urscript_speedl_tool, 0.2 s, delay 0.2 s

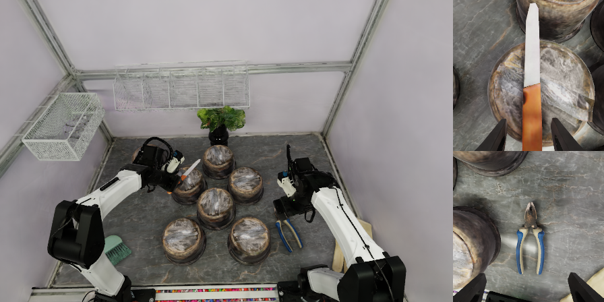R 205 751 372, -10 98 19, 95 4 32, 87. L -226 786 526, 32 84 44, 81 0 -58, 47. Camera 893, -2 76 65, 100 2 0

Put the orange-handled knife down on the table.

speedl(in_tool([0.000, 0.000, 0.000, 0.00, 0.00, 0.00]), a=5) # right
rq_move(14) # right
speedl(in_tool([-0.022, 0.003, 0.010, -0.03, -0.07, -0.01]), a=5) # left
rq_move(124) # left
